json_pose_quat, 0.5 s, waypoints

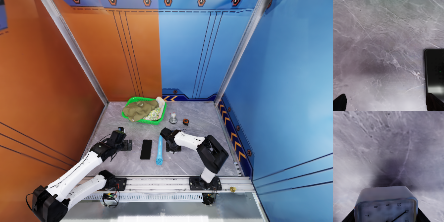R 222 -110 38, 12 -3 -99, 0 -100 3, 61. L 227 235 130, 56 0 -83, -1 -100 0, 94. Camera -128 -64 892, 65 0 -76, 0 -100 -1
{"right": {"position": [0.222, -0.110, 0.038], "rotation": [0.014, 0.998, 0.003, 0.062], "gripper": 0.061}, "left": {"position": [0.227, 0.235, 0.130], "rotation": [0.000, 0.956, -0.004, 0.295], "gripper": 0.094}}

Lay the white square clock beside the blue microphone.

{"right": {"position": [0.229, -0.105, 0.016], "rotation": [0.005, 0.997, 0.002, 0.080], "gripper": 0.037}, "left": {"rotation": [0.001, 0.955, -0.004, 0.295]}}
